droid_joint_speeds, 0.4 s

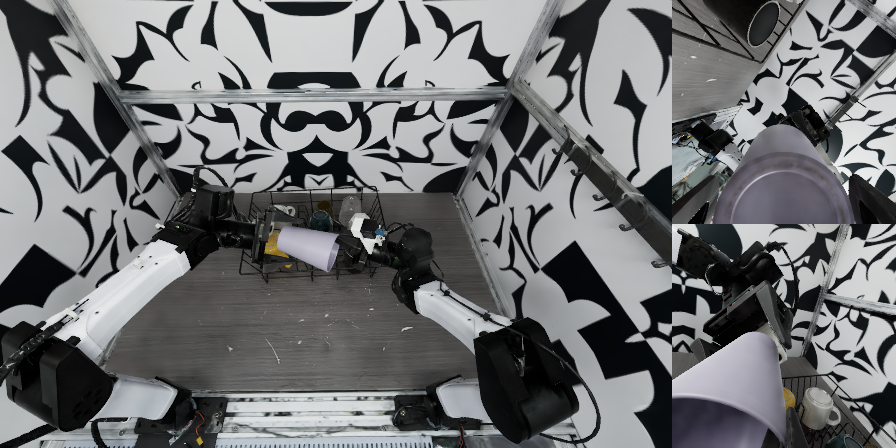R joints 19 82 41 50 -52 -7, 320 -56 294, 32 94 11, 91 -33 26, 5. L joints -21 86 74 -26 59 -93, 310 36 285, 9 -94 -32, 62 -20 76, 92. Camera -52 -56 802, 62 -1 -78, -1 -100 1

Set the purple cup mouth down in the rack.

[0.00, -0.01, -0.01, 0.00, 0.02, -0.01, 1.00, 0.00, 0.00, 0.00, 0.00, 0.00, 0.00, 0.52]
